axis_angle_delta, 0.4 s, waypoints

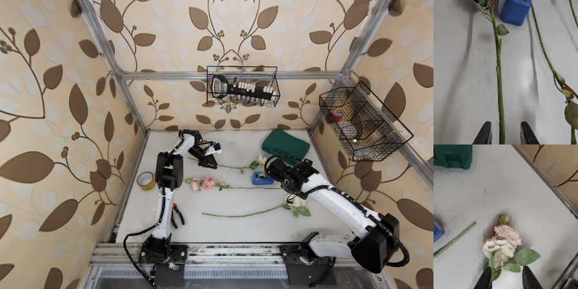R 226 -283 190, 34 -53 -78, -65 -73 21, 26. L 408 85 80, -26 -72 -64, -94 4 33, 24. Camera -126 65 905, 64 1 -77, 0 -100 -1

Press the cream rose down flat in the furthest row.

right position: 0.0 0.0 0.0; rotation: 0.52 -0.86 -0.01 0.1; gripper: 2.7
left position: -0.3 -0.5 2.3; rotation: -0.87 -0.44 -0.21 4.7; gripper: 2.5
